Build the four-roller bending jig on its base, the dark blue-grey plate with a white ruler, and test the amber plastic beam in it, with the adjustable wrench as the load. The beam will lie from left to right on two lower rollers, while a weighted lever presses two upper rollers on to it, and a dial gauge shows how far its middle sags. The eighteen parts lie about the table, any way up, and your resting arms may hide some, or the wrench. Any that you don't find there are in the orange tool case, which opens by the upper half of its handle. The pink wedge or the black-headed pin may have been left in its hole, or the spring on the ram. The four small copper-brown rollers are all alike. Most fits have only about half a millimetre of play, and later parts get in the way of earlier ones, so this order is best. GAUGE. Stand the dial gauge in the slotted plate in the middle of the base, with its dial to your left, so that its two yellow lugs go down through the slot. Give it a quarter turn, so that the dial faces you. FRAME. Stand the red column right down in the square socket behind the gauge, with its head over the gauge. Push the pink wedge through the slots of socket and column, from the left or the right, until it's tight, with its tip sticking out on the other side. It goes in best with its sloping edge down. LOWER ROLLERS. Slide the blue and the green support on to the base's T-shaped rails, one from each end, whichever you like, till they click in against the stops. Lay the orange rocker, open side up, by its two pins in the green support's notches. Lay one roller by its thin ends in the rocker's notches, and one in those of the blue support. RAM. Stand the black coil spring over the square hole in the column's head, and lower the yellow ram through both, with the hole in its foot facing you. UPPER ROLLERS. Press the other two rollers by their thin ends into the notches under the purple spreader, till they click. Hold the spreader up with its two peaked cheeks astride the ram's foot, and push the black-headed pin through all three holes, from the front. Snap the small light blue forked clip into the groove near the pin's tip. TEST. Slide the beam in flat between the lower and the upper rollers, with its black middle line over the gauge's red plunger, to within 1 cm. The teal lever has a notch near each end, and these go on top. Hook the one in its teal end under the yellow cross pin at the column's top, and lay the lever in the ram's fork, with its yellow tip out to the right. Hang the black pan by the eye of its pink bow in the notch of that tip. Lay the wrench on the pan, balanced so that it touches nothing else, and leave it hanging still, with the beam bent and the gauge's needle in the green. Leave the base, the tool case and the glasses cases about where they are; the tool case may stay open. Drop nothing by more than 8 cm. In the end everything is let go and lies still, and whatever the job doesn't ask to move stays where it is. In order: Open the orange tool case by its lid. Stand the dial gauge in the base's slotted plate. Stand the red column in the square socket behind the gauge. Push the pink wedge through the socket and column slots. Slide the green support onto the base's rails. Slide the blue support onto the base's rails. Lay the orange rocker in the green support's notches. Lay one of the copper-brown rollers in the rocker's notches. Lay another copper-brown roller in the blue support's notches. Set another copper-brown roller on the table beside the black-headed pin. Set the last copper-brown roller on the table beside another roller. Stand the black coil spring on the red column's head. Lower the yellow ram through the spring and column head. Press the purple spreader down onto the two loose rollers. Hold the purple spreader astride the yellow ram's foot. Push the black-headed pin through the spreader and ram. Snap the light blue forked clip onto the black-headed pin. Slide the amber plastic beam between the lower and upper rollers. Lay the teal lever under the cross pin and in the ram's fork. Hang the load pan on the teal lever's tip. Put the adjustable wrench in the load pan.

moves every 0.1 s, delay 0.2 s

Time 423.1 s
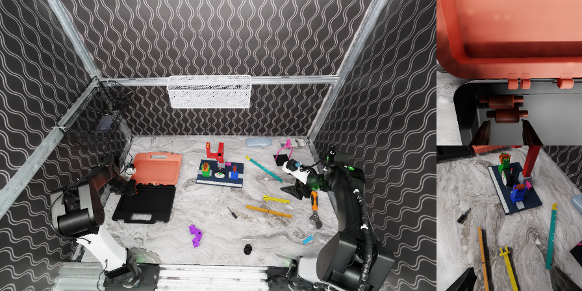C548 R560664348435564542545488588074 L387710360500598517600501496034

L502506502
L502505502
L502505501
L502505501
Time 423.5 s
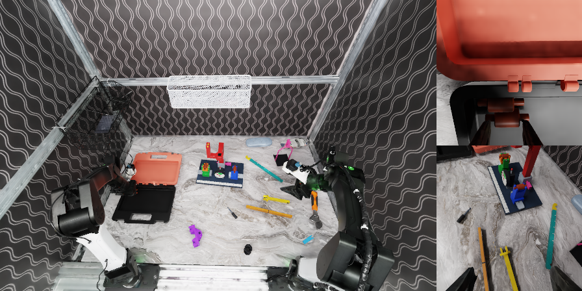C548 R560664348435564542545488588074 L387711360500598518600501496034

L501505500
L501504500
hold
hold
